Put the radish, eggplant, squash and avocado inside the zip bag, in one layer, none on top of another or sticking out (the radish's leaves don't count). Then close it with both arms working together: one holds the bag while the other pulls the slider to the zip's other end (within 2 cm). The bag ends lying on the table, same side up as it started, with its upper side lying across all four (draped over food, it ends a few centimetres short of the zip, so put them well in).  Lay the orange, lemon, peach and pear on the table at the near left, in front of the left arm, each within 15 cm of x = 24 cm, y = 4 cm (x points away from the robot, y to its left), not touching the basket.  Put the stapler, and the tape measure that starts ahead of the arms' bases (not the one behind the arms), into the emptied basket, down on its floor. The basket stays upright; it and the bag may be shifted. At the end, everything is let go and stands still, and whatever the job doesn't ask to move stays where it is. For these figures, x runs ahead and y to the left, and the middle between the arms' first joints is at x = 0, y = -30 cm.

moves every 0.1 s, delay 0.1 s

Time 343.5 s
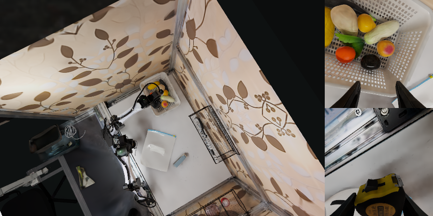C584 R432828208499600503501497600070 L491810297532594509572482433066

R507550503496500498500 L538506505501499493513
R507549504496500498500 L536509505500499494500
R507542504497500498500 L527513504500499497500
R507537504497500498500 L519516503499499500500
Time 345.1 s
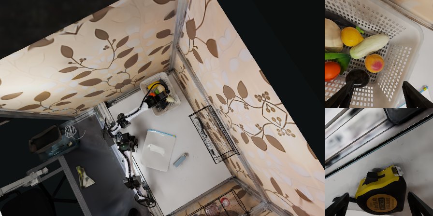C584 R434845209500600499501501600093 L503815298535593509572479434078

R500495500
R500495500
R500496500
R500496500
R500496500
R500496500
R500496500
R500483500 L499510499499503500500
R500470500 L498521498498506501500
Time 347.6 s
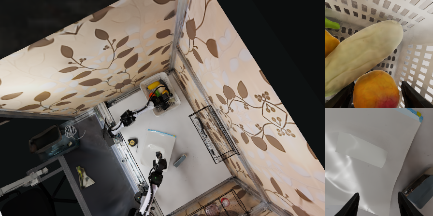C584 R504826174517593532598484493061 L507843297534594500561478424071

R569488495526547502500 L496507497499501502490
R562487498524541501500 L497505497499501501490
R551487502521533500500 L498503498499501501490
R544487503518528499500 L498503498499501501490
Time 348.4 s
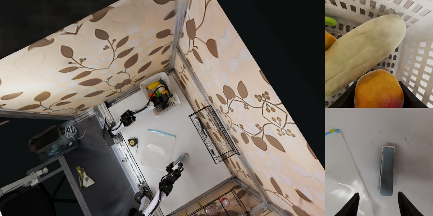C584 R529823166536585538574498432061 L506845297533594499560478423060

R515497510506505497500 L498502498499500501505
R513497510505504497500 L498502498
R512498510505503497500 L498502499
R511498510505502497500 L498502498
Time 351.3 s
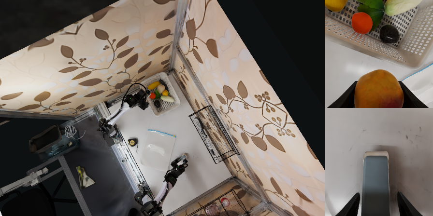C584 R541845170541583538569499427057 L456812291526596497579477444060

R499500503500498500490 L449517511512484494500
R499501503500498500490 L460531515513485494500
R499500503500498500490 L465537520515486494500
R500499502500498500490 L475532524516487494500
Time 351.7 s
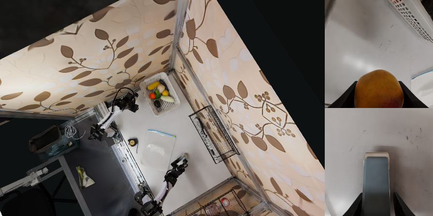C584 R541846170540583538569499428042 L437827286524597497588477458060

R500499502500499500490 L481527528518489493500
R501498502500499500490 L494518530518493493500
R501499501500500500490 L502515530518496494500
R501499500500500500490 L508510530517498494500
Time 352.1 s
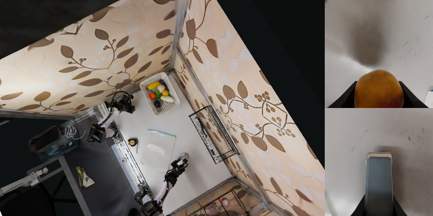C584 R541845171540583539570500429031 L430840286525597501591477464060

R500499500500500500495 L508511528516498495500
R500499500500500500495 L506508525513498496500
R500499500500500500495 L505504523513498497500
R500499500500500500505 L505496524512498497500
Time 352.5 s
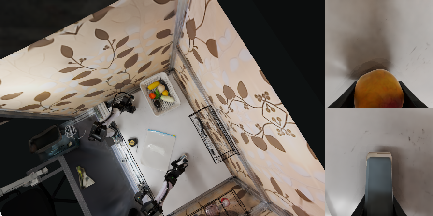C584 R541845171540583539570500429031 L430846287527596504590476464060

L505494523512498497500
L505494523512498497500
L505494524512498497500
L505494523512498497519
L505493523512498497519
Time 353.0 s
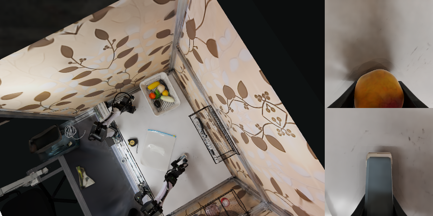C584 R541845171540583539570500429031 L431847287527596504590476464066

L504493522512498497513
L503491519510498498500
L502492514508498498500
L501492510505498499500
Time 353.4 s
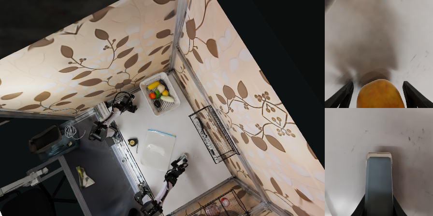C584 R541845171540583539570500429031 L432847291529595511590477462079

L501493505503499499500
L501495502
L501496501
L501498501
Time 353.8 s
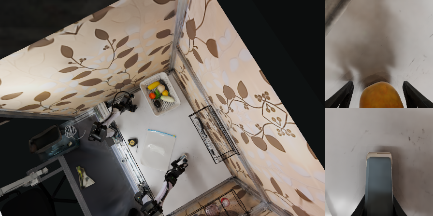C584 R541845171540583539570500429031 L432845292529595514590478463079

L501498500
hold
R498487497 L498486499
R495475494 L496473498
R493456493 L495452498
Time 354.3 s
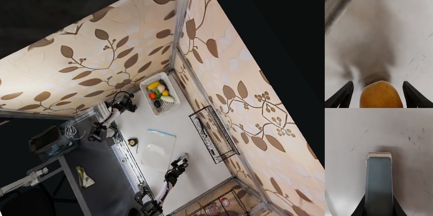C584 R540845170538584538570499429031 L431843293529595515590478463079

R493439494 L494440496
R480438514503498497500 L506437499500508503500
R463448530502495498500 L517441500500515506500
R441472545500493500500 L533453506501525510500
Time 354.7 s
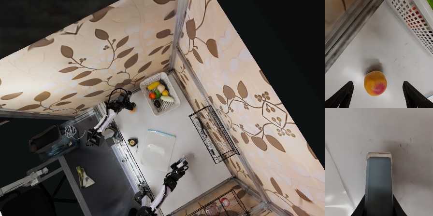C584 R536827173540582540572499431031 L434819298532592522589479460079

R430490552498492502500 L543467509501532514500
R431496553498494502500 L551487515503536517500
R438497554499497501500 L554499519505538518500
R442498556500499500500 L555506522508539517500
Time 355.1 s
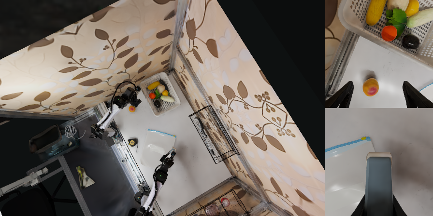C584 R511825192530585544583500444031 L452808305530594519573491432079

R441499556501499500500 L556509525510539517500
R440499556501501499500 L550510523510535515500
R440498557502502498500 L545511520509532514500
R441498557503504498500 L532515513506526513500
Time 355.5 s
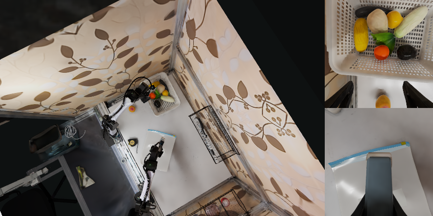C584 R488825212526585546587500451031 L471808315526594520545507411079

R441499556503505498500 L524518509504522512500
R446499552503506498500 L512522502500515510500
R450499549503506497500 L505524498498509509500
R456503541502506497500 L501520496497506507500
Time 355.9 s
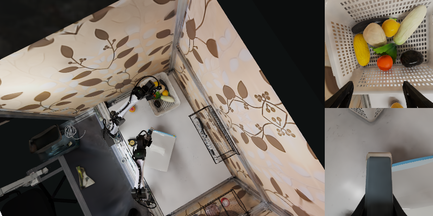C584 R467825233524583550588502453031 L476811318522595520531513406079

R462508536501506496500 L501515496498504505500
R476522522499506496500 L503513496498503504500
R488534511497505496500 L503512496498503503500
R500539500496505496500 L503512496498503503500
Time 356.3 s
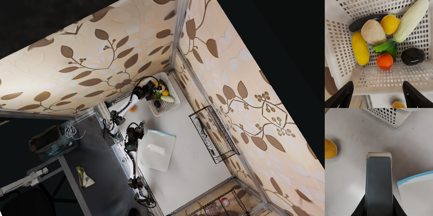C584 R454830243524583550588502453031 L476812318521596520529513405079

R506536500498505496500 L503512496498503503500
R506531500501505496500 L503512497498502503500
R505530502502504497500 L502510497498502503500
R505525504503504497500 L501505499
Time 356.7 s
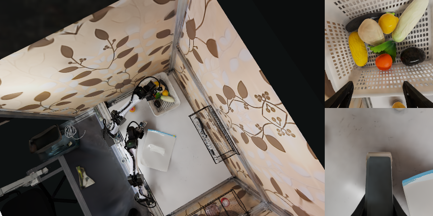C584 R454841242526585545588499452031 L477815317519597517527512404079

R504519505504504497500
R504512505504504497500 L500495501
R505507504504503497500 L500496501
R505505503503503497500 L499498500
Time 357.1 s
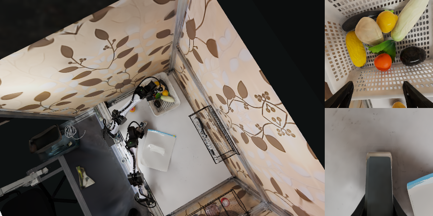C584 R454844243526585546588500452031 L477815317518597517526512404079

R505506502502503497500 L499498500
R505505501502503497530
R505505501502503497530
R504506499501503497519
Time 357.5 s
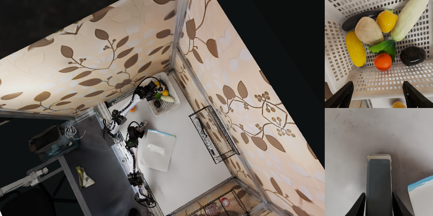C584 R455844244527583549587500451059 L477815317518597517526512404079

R502507496499502498500
R500506496
R499505496
R498504497
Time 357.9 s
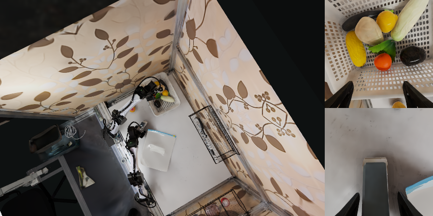C584 R456844244530582549586499449060 L477815317518597517526512404079

R498504497
R498502498
R498502498
R499501499
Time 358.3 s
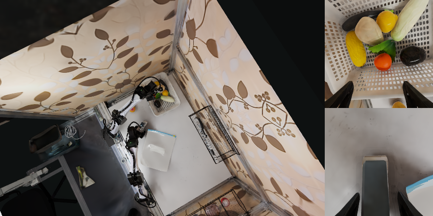C584 R456845243530582548586498449060 L477815317518597517526512404079

hold
hold
L501498500
L501497500
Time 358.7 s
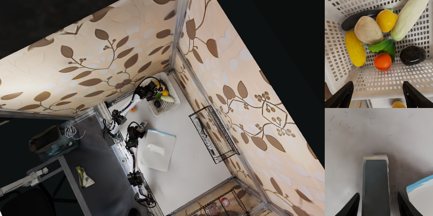C584 R455845243530582548586498449060 L477815317518597517526512404079

L501497501
L500508501499499501500
L500519501496499503500
L499537500493499507500
L499554500490500511500
L499566500487500513500
L498569499487499513500
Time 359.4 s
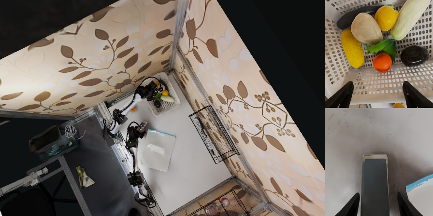C584 R455845243530583548586498449060 L477824318513598512526508404079

L497560498489499511500
L497549497491500509500
L498541497492500508500
L498539498493500507500
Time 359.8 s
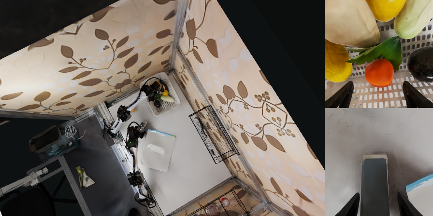C584 R455845243530583547586498449060 L477838317505600504525503403079

L497533497493500507500
L496528496494499506500
L497522496495500505500
L496519495495500505500
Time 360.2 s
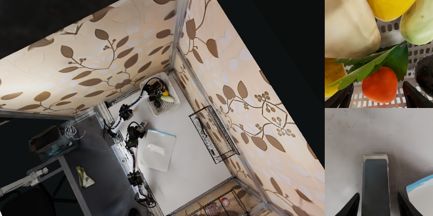C584 R455845243530583548586498449060 L477842318503600502525501403079

L496518495495500505495
L496518496495499505495
L495519495495499505490
L495519495495499505490
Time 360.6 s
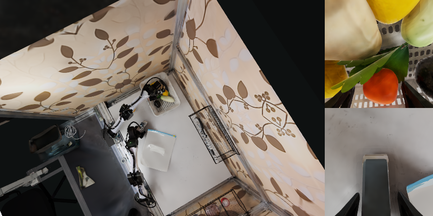C584 R455845243530583548586498449060 L478842318503600502525501403072

L495517494496500504490
L496510496497500503490
L498502499499500501490
L499500499499500500490
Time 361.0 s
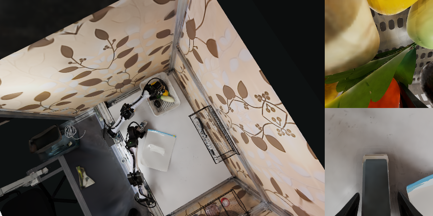C584 R455845243530583548586498449060 L476847317499600499525499403058

L500500499500500500490
L500500499500500500490
L500500500500500500490
L499500500500500500495
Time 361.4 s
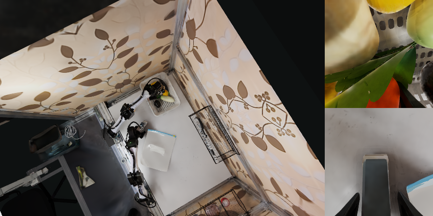C584 R455845243530583548586498449060 L476847317499600498525499403055

L502488503503500497495
L506476505506500493495
L508458508511500489505
L510439510515500485500
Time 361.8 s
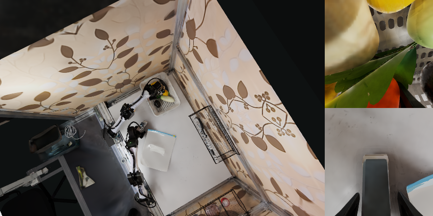C584 R455845243530583548586498449060 L476846317500600499525499403055

L511413511519500481500
L510397511521500479500
L495397500518499482500
L478406487512499487500
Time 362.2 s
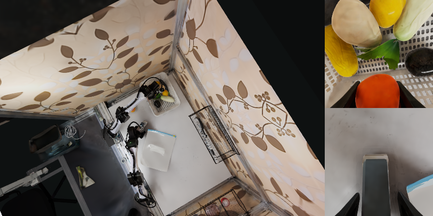C584 R455845243530583548586498449060 L477822318515598514526510404055

L454436469502499498500
L436461457493498507500
L424486449488497512500
L421498447487496513500
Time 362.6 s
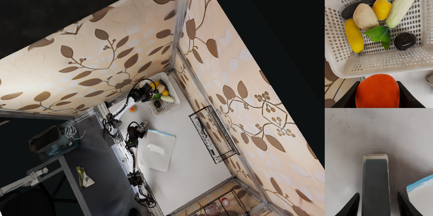C584 R455845243530583548586498449060 L462807307512599512528508404055

L425503449490496509500
L432503454494495505500
L435505457498494502500
L438509459500494500500
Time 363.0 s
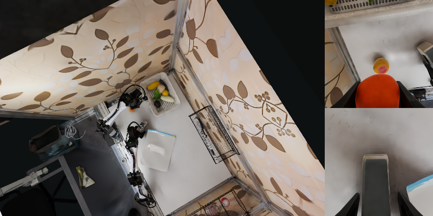C584 R455845243530583548586498449060 L441811291501600499532499405055

L439517460501494500500
L441523463502494499500
L457537474502496499500
L472548485503498499500
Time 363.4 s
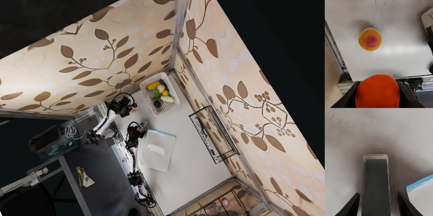C584 R455845243530583548586498449060 L417819274498600494542496409055

L490550498504500498500
L500548508506501497500
L505538514508501496500
L506534515508500496500
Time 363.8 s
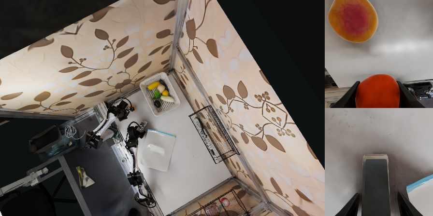C584 R455845243530583548586498449060 L413835270497600493542495409055

L505530513506500497500
L504528511505500497500
L503522510505500497500
L502517509505500498500
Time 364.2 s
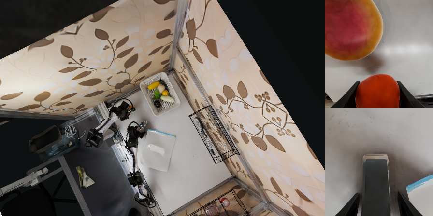C584 R455845243530583548586498449060 L414844271498600495542496409055

L502510508504500498500
L502506507503500498500
L501503505
L499503503
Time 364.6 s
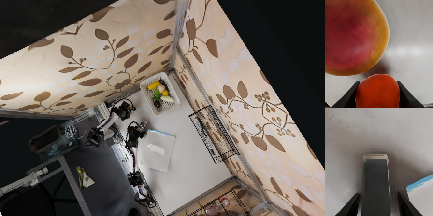C584 R455845243530583548586498449060 L415846273499600497542498409055

L499502502502500499521
L499502501502500499521
L499501501501500500514
hold
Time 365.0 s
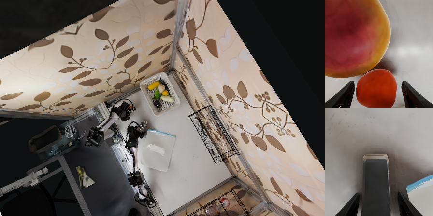C584 R455845243530583548586498449060 L414846272499600497542497409075

L500499502
hold
hold
hold
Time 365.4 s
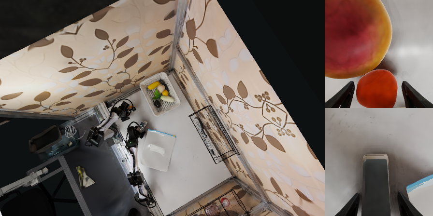C584 R455845243530583548586498449060 L414846273499600497542498409076

hold
R498488496 L500486500
R496475493 L500473500
R495454490 L501452501
R493433489 L500438501
R504427488497488496495 L513435506502494498500
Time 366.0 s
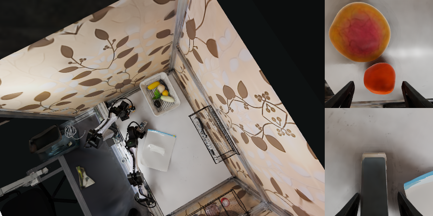C584 R455841242530584545586496450060 L416835276502600502542501409076

R517429485493477491495 L524437509504488498500
R532449480487464485490 L545451520508479495505
R543468478482457481490 L562463531511471493505
R548482478481452479490 L571475541514464490506
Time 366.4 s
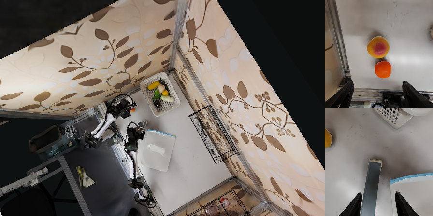C584 R461824241526584547595485474048 L428816282506599512552507415080

R544490477480449479490 L575478549517459487500
R538492477480446479490 L580480556520456480500
R535488479482444480493 L583481561521454475500
R534486479484443481500 L585487563520453470500
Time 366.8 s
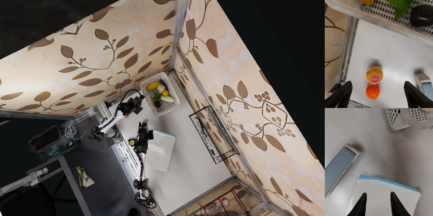C584 R478825236522589541591467523035 L451812295510595530579511440083

R536483479486443482500 L588489564520453466500
R535482480488444483500 L584489560519456465500
R533481481490444484500 L580487557519459465500
R525479484492450487500 L569486550518464467500
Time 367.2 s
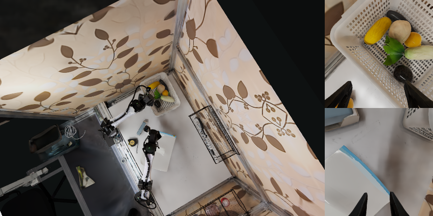C584 R492825232516592536562462569035 L475814311516585550597495477083

R519479487494456489500 L560486544517469471500
R510483489495466492500 L547490535514475476500
R504491489495474495500 L539493529512480480500
R497498490495483498500 L526498519509486486500
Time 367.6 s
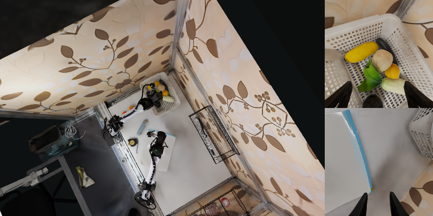C584 R500820230513591539534459585035 L488814321519575563598478498083

R495500491496489500500 L517501513507491490500
R495501493497494501500 L512498508506495493500
R495500494497496502500 L511497506505497494500
R495500494497498502500 L509499504504498496500
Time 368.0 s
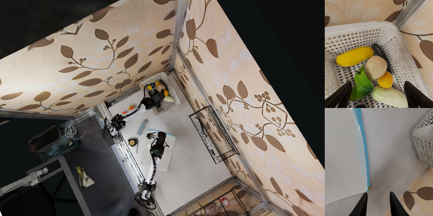C584 R500820229512592538523460589035 L491814324519571568595470505083

R495500494498498502500 L508501502503498498500
R496504494497499502500 L507501502503498498500
R497504495 L507502502503498498500
R498504496 L506502501
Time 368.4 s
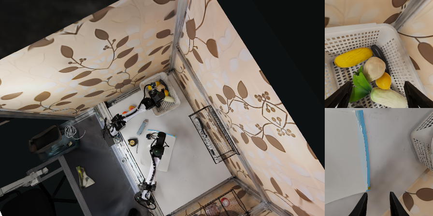C584 R499819229510592537522462590035 L492814325519570569595468505083

R499503497 L505503501
R500502499 L502503501
L500502501
hold
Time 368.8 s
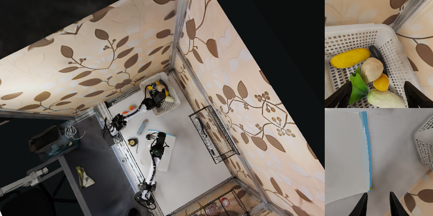C584 R498819228509593536522463590035 L493815325519568570594467506083

hold
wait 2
R500514502498500500500 L499500501501511507500
R500526505497500501500 L499500502503521513500
R500542509495500501500 L501499503505534520500
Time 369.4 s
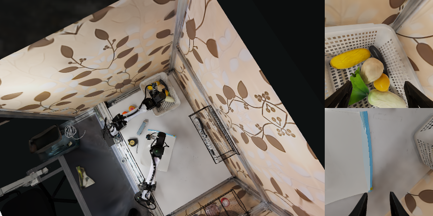C584 R498821228509593535523464591035 L493816325520569570596473500083

R501554512494500501500 L502494505507543524500
R501551513495501501500 L503486508508550525500
R501543512496501501500 L504481507509554525500
R501530512 L506479504510556526500
